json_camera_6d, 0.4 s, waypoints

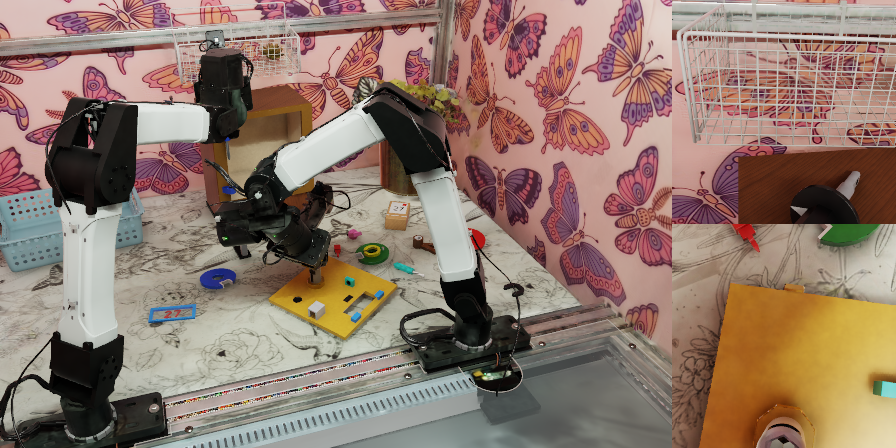R -42 62 1125, 29 38 88, 87 27 -41, 40. L -229 -273 1185, -27 -45 85, 96 -17 21, 13. Camera 715, 0 -86 -51
{"right": {"position": [-0.042, 0.062, 1.125], "rotation": [0.389, -0.885, 0.256, 0.874, 0.267, -0.406], "gripper": 0.040}, "left": {"position": [-0.229, -0.273, 1.185], "rotation": [-0.051, -0.874, -0.483, 0.963, -0.172, 0.210], "gripper": 0.013}}

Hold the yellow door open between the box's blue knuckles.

{"right": {"position": [-0.040, 0.083, 1.143], "rotation": [0.373, -0.901, 0.222, 0.859, 0.245, -0.450], "gripper": 0.040}, "left": {"position": [-0.228, -0.289, 1.179], "rotation": [-0.015, -0.907, -0.421, 0.991, -0.070, 0.115], "gripper": 0.006}}
